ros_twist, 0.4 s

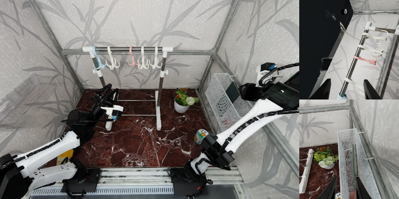R 256 -514 468, 87 -11 -48, -14 -99 -4, 29. L 268 87 455, 63 -56 54, 38 -38 -84, 49. Camera -147 -76 843, 67 -1 -74, -1 -100 1

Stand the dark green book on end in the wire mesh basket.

right_twist: {linear: {x: 0.001, y: 0.000, z: -0.001}, angular: {x: -0.01, y: -0.01, z: 0.00}}
right_gripper: {position: 0.030}
left_twist: {linear: {x: 0.000, y: 0.000, z: 0.000}, angular: {x: 0.00, y: 0.00, z: 0.00}}
left_gripper: {position: 0.050}
